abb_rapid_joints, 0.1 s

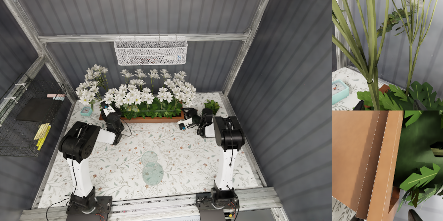R joints 0 123 54 52 -38 -102, 502 -188 80, 74 64 -23, 15 17 97, 44. L joints -17 117 50 72 -47 -6, 494 281 169, 87 49 4, 48 -86 15, 47. Camera -123 -39 880, 63 -3 -78, -3 -100 2
T_ROB_R: MoveAbsJ [0.4,122.5,53.8,52.2,-38.3,-102.5], vmax, fine, tool0;
T_ROB_R: g_MoveTo 43.9;
T_ROB_L: MoveAbsJ [-17.4,116.7,49.6,71.6,-46.7,-5.7], vmax, fine, tool0;
T_ROB_L: g_MoveTo 46.7;

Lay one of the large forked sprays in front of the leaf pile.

T_ROB_R: g_MoveTo 43.7;
T_ROB_L: MoveAbsJ [-16.6,117.0,49.5,70.9,-46.7,-6.4], vmax, fine, tool0;
T_ROB_L: g_MoveTo 45.4;
